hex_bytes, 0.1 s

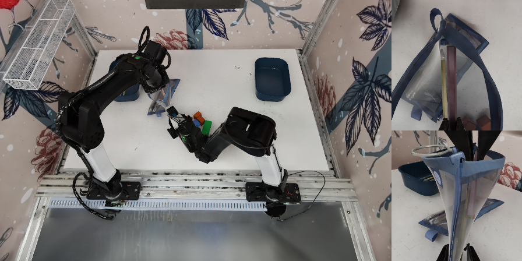R -116 771 493, -51 15 85, 83 -16 53, 15. L -162 712 596, 7 90 44, 91 -24 34, 6. Camera 882, -2 88 47, 100 2 0

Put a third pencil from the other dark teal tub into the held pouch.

800800800800800800FFF800800800800800800FFF
